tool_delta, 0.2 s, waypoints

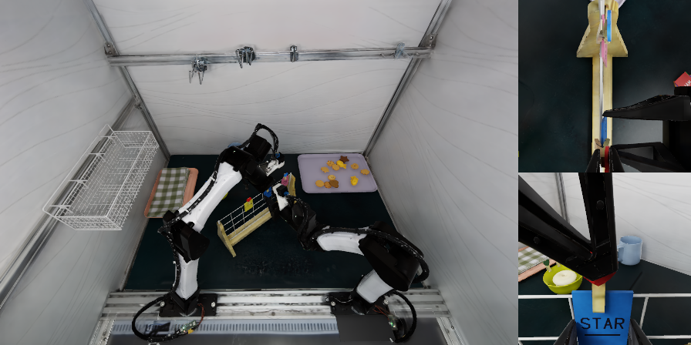R 26 705 467, -61 9 78, 79 2 62, 36. L 14 643 474, 36 89 27, 62 -1 -78, 6. Camera 895, -2 77 64, 100 2 0

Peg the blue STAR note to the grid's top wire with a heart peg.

R500500500500500500489 L502500492501504500494
